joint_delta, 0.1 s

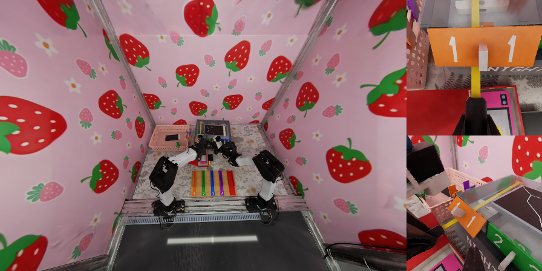R joints 34 109 49 50 -14 -3, 409 7 147, 68 72 -16, 73 -69 0, 0. L joints -36 101 68 -23 -22 -24, 387 103 103, 64 1 -77, -6 -100 -6, 20. Camera -119 87 893, 63 -2 -77, -3 -100 0

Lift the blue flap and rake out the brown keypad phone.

R498500500500502500500 L496506525491503513480
